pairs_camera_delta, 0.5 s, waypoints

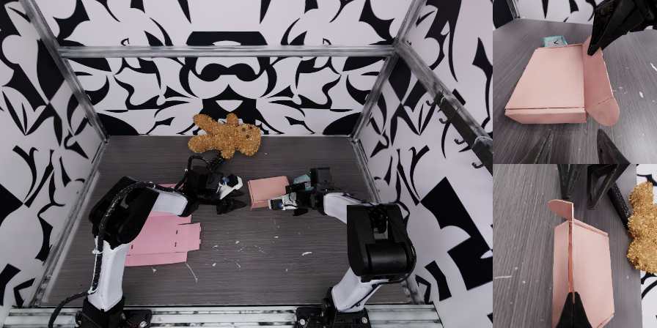R 119 122 929, -64 9 76, -12 -99 1, 1. L -16 126 948, 90 13 41, 18 76 -63, 45. Camera 878, 1 -63 -78

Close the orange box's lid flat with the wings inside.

R: position x=-6 y=+22 z=-8 rotation rx=-7.2 ry=-0.6 rz=-0.8 grip=-1 | L: position x=-2 y=-5 z=-7 rotation rx=+0.4 ry=+1.0 rz=-0.1 grip=-1
